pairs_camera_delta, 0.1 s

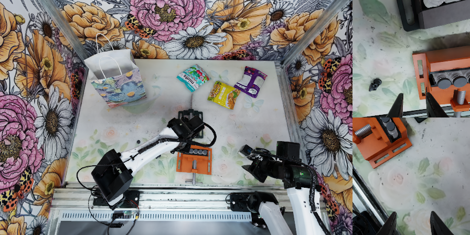R 295 189 764, -39 5 92, 60 -74 30, 42. L 8 132 829, -3 36 93, 97 24 -6, 28. Camera 912, 1 -35 -94

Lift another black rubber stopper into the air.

R: grip=+1 | L: position x=-40 y=-12 z=+0 rotation rx=+3.2 ry=+1.2 rz=+0.2 grip=+1
